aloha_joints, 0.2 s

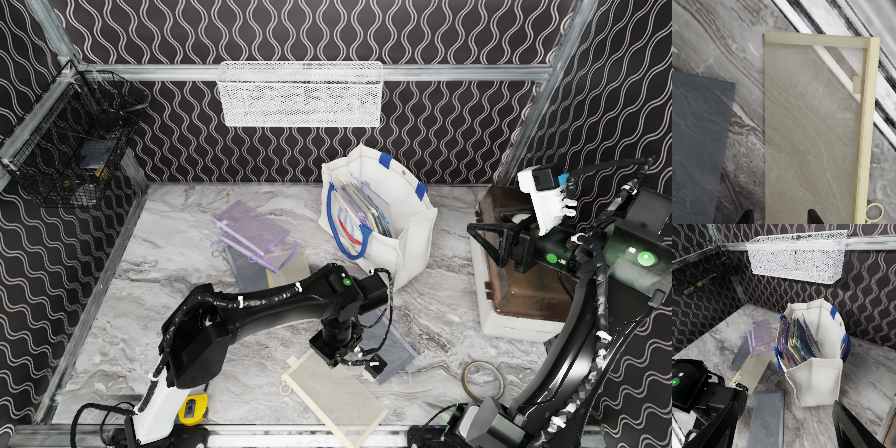R joints -36 72 102 -87 -66 -44, 252 -301 420, 72 60 -34, 58 -79 -18, 69. L joints -62 123 101 -72 9 71, 164 -59 63, -18 -1 -98, -72 68 12, 40. Camera -129 -55 885, 63 0 -78, 0 -100 0
[-1.086, 2.148, 1.771, -1.263, 0.163, 1.245, 0.42, -0.637, 1.264, 1.786, -1.516, -1.153, -0.770, 0.74]

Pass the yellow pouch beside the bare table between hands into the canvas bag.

[-1.109, 2.100, 1.609, -1.032, 0.165, 1.230, 0.42, -0.637, 1.264, 1.786, -1.516, -1.153, -0.770, 0.75]
